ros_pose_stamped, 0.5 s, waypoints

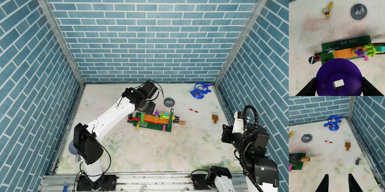R 186 -342 291, 84 -16 -53, -19 -98 0, 32. L 337 50 236, 44 -14 -89, -34 -94 -3, 72. Camera -126 62 903, 64 -1 -77, -1 -100 1
right_pose: {position: {x: 0.1860, y: -0.3416, z: 0.2907}, orientation: {x: 0.869, y: -0.085, z: 0.485, w: 0.046}}
right_gripper: {position: 0.0317}
left_pose: {position: {x: 0.3365, y: 0.0495, z: 0.2365}, orientation: {x: 0.956, y: -0.173, z: 0.236, w: 0.030}}
left_gripper: {position: 0.0721}

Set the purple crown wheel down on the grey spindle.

right_pose: {position: {x: 0.1861, y: -0.3417, z: 0.2908}, orientation: {x: 0.869, y: -0.086, z: 0.485, w: 0.046}}
left_pose: {position: {x: 0.3541, y: -0.0242, z: 0.2160}, orientation: {x: 0.927, y: -0.269, z: 0.251, w: 0.073}}
left_gripper: {position: 0.0579}
